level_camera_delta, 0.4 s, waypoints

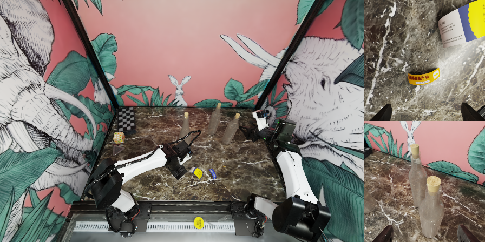R 349 607 481, -48 37 80, 87 4 50, 70. L -16 794 315, 14 98 12, 64 0 -77, 77. Camera 881, 1 77 64, 100 -2 0

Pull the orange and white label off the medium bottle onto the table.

R500487501504500499501 L503489502502500498501
